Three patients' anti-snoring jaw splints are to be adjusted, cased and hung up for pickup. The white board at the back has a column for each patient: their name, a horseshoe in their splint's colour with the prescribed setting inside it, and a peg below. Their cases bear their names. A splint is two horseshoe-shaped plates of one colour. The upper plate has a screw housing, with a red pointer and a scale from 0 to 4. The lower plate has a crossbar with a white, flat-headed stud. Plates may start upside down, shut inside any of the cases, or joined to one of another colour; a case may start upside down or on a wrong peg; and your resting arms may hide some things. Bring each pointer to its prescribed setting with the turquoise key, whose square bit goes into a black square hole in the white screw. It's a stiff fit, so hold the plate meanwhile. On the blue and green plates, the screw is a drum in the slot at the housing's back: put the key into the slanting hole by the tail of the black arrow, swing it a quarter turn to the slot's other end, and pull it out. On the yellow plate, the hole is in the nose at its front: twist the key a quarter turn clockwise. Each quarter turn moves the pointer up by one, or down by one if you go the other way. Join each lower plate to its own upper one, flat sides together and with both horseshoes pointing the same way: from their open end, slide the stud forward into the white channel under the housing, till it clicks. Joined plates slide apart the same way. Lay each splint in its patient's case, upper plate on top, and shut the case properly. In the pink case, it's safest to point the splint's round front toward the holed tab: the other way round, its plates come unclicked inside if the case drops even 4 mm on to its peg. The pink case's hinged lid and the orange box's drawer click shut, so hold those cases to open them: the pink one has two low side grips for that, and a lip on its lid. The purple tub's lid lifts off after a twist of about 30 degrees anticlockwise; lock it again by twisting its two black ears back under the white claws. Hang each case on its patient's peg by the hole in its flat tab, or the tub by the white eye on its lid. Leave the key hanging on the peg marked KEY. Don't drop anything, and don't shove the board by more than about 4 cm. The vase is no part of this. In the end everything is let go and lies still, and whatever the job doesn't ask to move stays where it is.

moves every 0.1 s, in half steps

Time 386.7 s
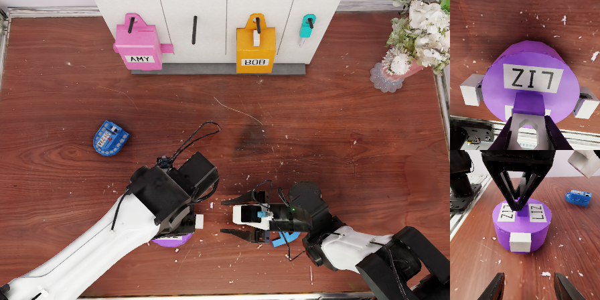C576 R501698261404528502503500600050 L473694256493599490599508509028

L507492504
L503492503
L501492502
L501492502
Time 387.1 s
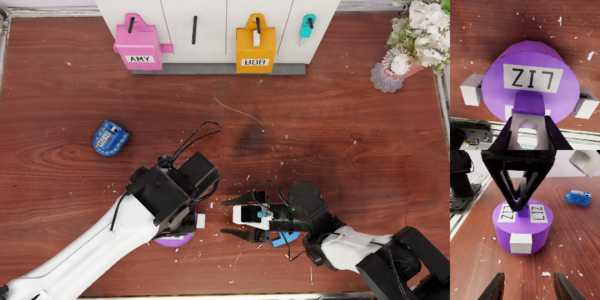C576 R501698261404528502503500600050 L474693257494599491599507509028

L501494502
hold
hold
hold
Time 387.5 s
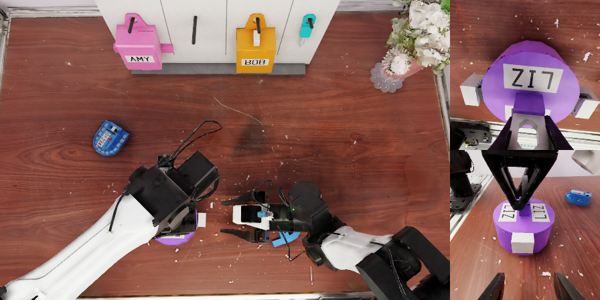C576 R501698261404528502503500600050 L474693257495599491599506509028

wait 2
R499500498
R497498497
R491496496499498504500
R485496494
R476494496499498506500
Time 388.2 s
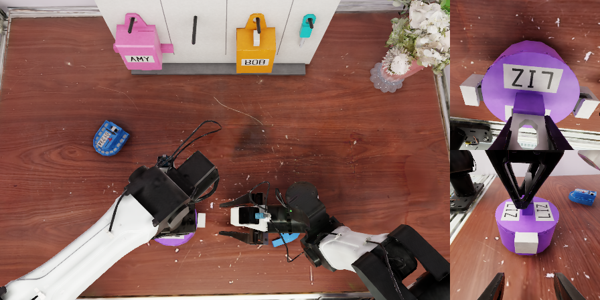C576 R500699259404529500500502600050 L474693257494599491599506509028

R472488497499498506500
R478486505500502506500
R482488508500502506500
R483492508501504504500
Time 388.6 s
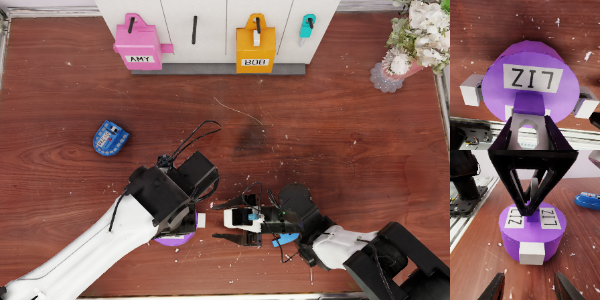C576 R497699258404527498498503600050 L474693257494599491599506509028

R480494507
R480492505
R480494507503504505500
R487494511501504504500
